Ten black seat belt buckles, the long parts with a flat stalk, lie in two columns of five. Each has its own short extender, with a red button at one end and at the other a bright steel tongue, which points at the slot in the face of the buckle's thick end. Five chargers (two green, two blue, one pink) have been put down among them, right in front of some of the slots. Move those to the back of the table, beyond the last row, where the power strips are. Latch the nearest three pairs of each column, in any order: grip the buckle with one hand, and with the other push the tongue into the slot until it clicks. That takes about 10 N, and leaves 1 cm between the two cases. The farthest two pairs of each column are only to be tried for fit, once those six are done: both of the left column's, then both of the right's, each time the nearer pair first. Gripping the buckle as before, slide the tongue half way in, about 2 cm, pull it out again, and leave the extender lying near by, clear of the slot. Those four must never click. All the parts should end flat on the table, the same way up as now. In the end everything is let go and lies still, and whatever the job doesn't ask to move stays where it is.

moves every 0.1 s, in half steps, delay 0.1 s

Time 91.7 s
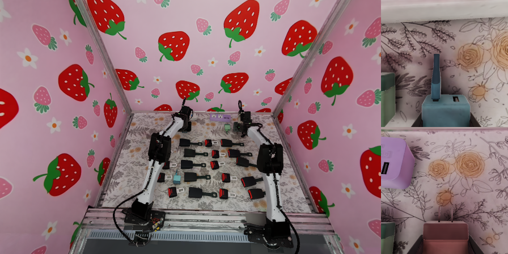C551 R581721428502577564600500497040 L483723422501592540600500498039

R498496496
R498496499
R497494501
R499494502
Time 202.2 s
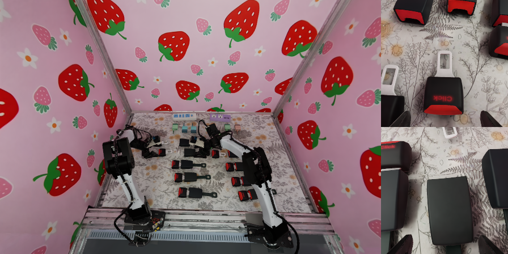C551 R501716372429571500506505600068 L443714372567573512517501402071

R481474499506496509500 L519484501502500489500
R489480498504498505500 L513484502503500492500
R497484501 L509488501
R502486501 L506492499
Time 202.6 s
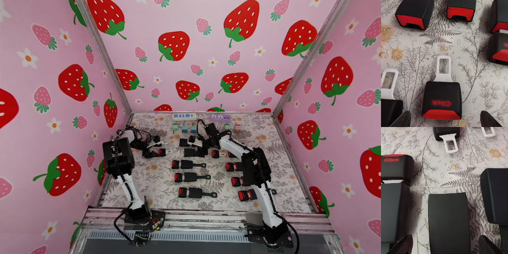C551 R497714372427568501503502600068 L445713372570570513519500402071

R502488501 L504494498
R502488501 L503494499
R502488501 L502494501
R502490501 L502494501
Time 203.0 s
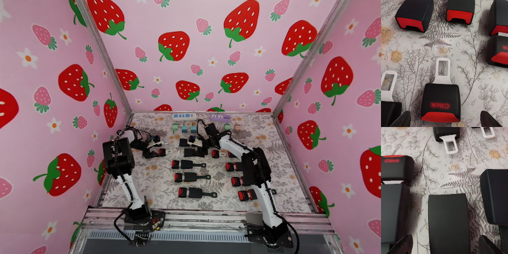C551 R497714372427568501503502600068 L445713372571570513519499402071

R502490501 L500494500
R502490501 L499496502
R502494501
hold
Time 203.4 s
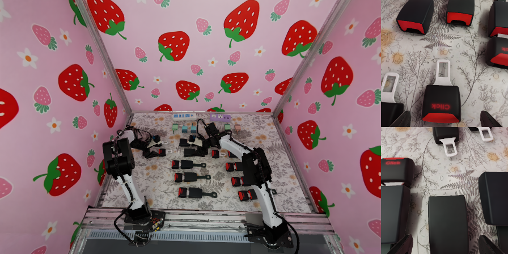C551 R497712372426568501503501600068 L445712372570570513518500402071

R503504499
R503504499
R503504499
R503504499
R503504499
R501504498
R506514506498496499500 L513502506499502502500
R509522511498494499500 L526504512499504502500
R507534512500490500500 L527520513499506502500
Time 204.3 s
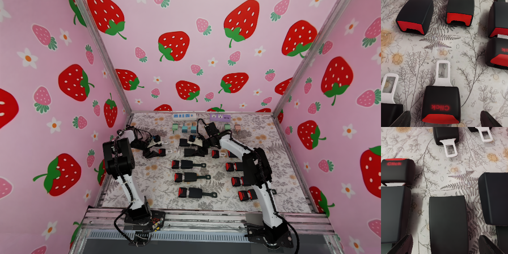C551 R497711372426568501502501600068 L446712372571570513518500402071

R507554507497490501500 L516532516
R507572497492490497500 L503536514502502501500
R506578492489492498500 L496544509
R503568495491494499500 L497546505
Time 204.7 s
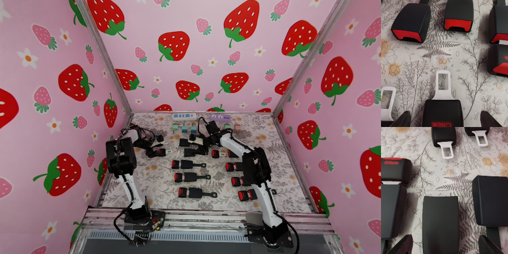C551 R498712374426567501499498600068 L450714374571570511515501401071

R502556497493496500500 L496546502
R502556497493498500500 L498546499
R501554498494498498500 L498540496
R502560497494498498500 L498540496
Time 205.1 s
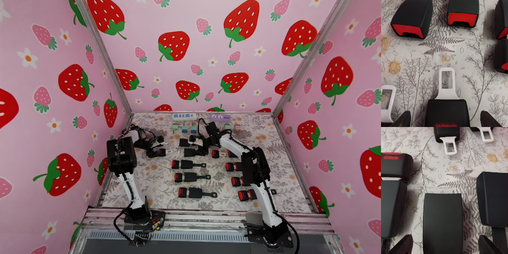C551 R498713374426567500498498600068 L450716375570570512515502401071

R503564495492498497500 L499542494
R503568495492498497500 L499546494
R504568493489498498500 L499542494
R504566493489498498500 L499534494
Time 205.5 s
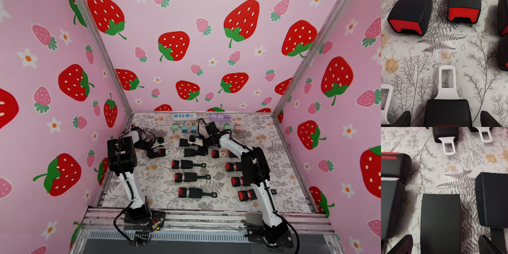C551 R497714374425567500498497600068 L450719375570570512515502401071

R506562492492498497500 L499528494
R504556493492498497500 L499526494
R504554493492498497500 L500526493
R504552493492498497500 L500526493
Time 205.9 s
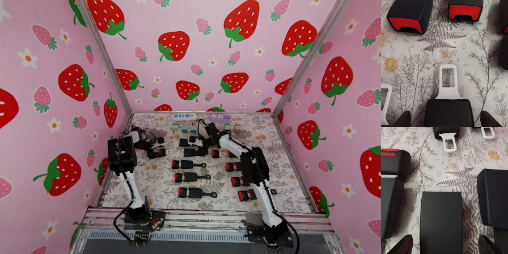C551 R498716374426567500498498600068 L450720375570570512515502401071

R504546493494498498500 L500524493
R505532496 L498516496
R503512499 L498506499
hold
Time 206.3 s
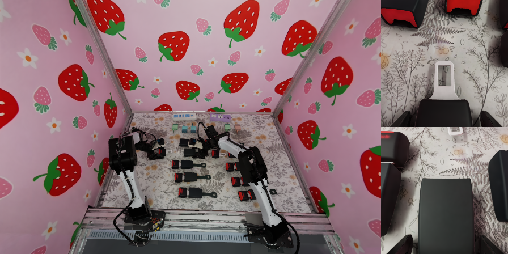C551 R498723373427568497497502600068 L450723374571570511515500401071

R499494502
R497496501
R498496499
hold
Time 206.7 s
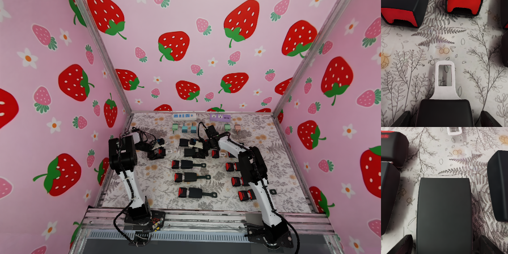C551 R498722374426567497497501600068 L450723374571570511515500401071

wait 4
R500498500498500499469 L500498500500500500469
R498498499498500499469 L500498500500500500469
R498496499500500500483 L500498500500500500483
R500498500500500500490 L500498500500500500489
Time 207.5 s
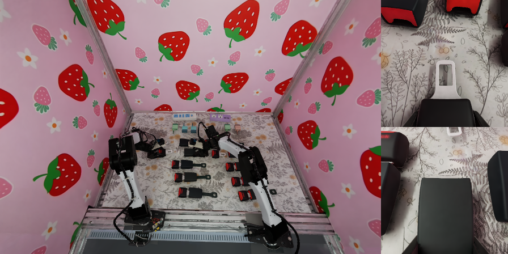C551 R498722373426567497497501600047 L450723374571570511515500401053

R502498501500500500490 L500498500500500500488
R502498501500500500491 L500498500500500500488
L518488498499504502490
L539476495499508502490
L557478494499510502490
L567480494501510503490
L557482497501506503490
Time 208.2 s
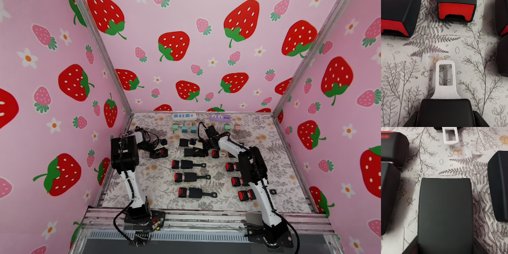C551 R498722373426567497497501600047 L455723373570571506510499400053

L544484503
L525484509
L522486510504498501490
L521486509504500501490
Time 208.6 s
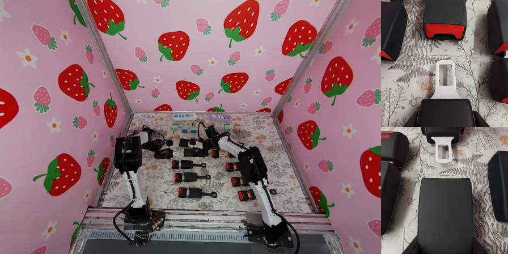C551 R498722373426567497497501600047 L462723372570572503506498400053

L523488508
L524488507504502501490
L524490507
L523492506504502501490
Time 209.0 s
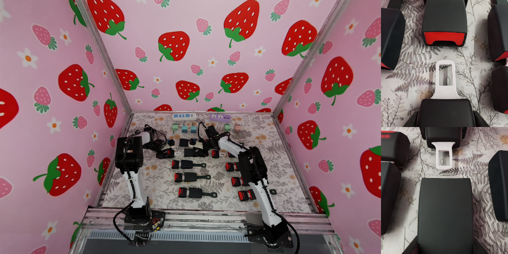C551 R498722373426567497497501600047 L465723372570572502505498400053

L520492506
L514492504
L509492504
L507492504
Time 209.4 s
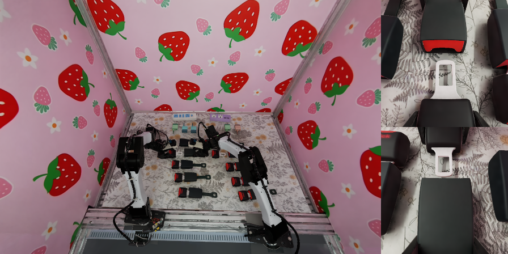C551 R498722373426567497497501600047 L467723372569572502504499400053

L507492504
L507492504
L505492503
L504492505
